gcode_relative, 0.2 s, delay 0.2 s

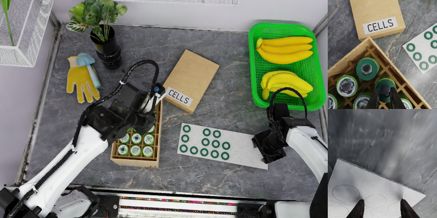R 213 -296 19, -11 1 -99, -91 -41 10, 50. L 285 112 172, 38 -33 -86, -67 -75 -1, 17. Camera 43 53 901, 34 2 -94, 6 -100 0

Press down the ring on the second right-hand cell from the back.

T1 G91 G1 X0.0 Y0.9 Z2.0 A0.5 B0.0 C0.5 S49.8
T2 G91 G1 X0.4 Y0.1 Z-0.5 A-0.2 B0.2 C0.0 S16.7
